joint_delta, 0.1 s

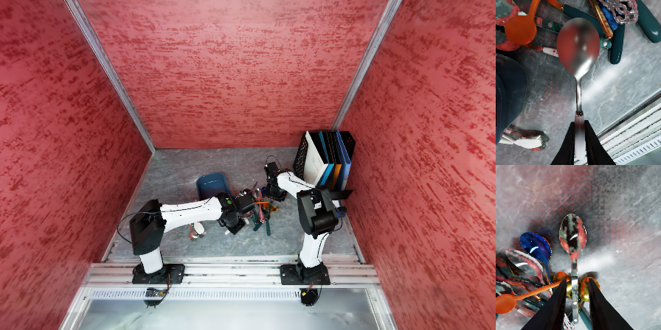R joints 18 106 72 -48 3 39, 347 -203 52, 14 -3 -99, -36 -93 -2, 29. L joints -60 105 77 -57 -4 -15, 184 -1 81, 10 -5 -99, -72 -70 -4, 12. Camera -131 -58 901, 64 -1 -77, 0 -100 1

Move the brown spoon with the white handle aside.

R500505504504518513499 L519402409528552763488
